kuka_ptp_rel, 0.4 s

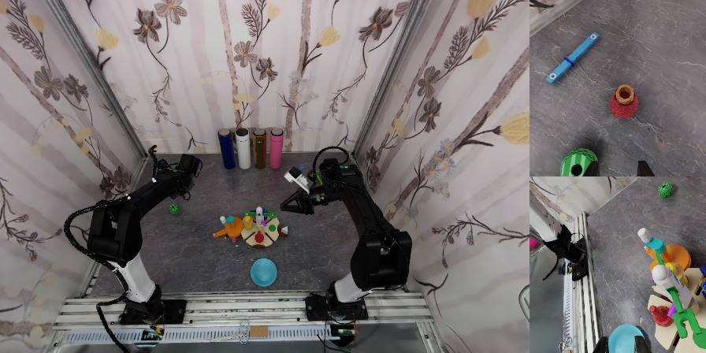R joints 4 88 78 -80 -65 -53, 249 -132 257, -6 90 -42, 82 -19 -54, 17. L joints -13 104 78 -40 -37 -53, 431 301 130, 48 51 -72, 72 -69 -1, 25. Camera -141 -59 877, 64 -1 -77, -2 -100 0

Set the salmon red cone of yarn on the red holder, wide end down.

L: PTP_REL {A1 1.33, A2 3.36, A3 -1.17, A4 4.19, A5 0.59, A6 1.27}
L: GRIP(25.3)
